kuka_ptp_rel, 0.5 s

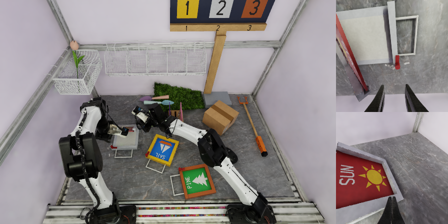R joints 47 152 131 -10 -19 -12, 455 233 87, 33 80 -50, 92 -38 1, 0. L joints 6 104 86 -70 0 106, 337 367 115, 1 1 -100, -100 8 -1, 31. Camera -117 64 877, 63 -1 -77, -1 -100 0

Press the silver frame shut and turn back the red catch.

R: PTP_REL {A1 0.00, A2 0.16, A3 0.30, A4 -0.14, A5 -0.01, A6 -0.01}
L: GRIP(32.5)
